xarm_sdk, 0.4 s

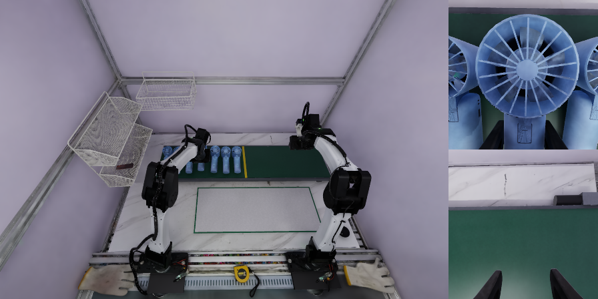R 495 -316 175, 52 0 -85, 0 -100 0, 50. L 472 173 85, 38 -1 -92, 0 -100 1, 34. Camera -118 64 894, 63 -1 -78, -1 -100 1
right.set_servo_cartesian([494.9, -316.2, 174.9, 179.7, -31.5, 0.2])
right.set_gripper_position(461)
left.set_servo_cartesian([471.6, 173.0, 85.3, 179.3, -22.6, 0.2])
left.set_gripper_position(318)

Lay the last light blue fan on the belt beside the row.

right.set_servo_cartesian([494.9, -316.1, 175.0, 179.7, -31.6, 0.3])
right.set_gripper_position(468)
left.set_servo_cartesian([474.6, 172.7, 60.3, 179.7, -21.8, -0.3])
left.set_gripper_position(191)
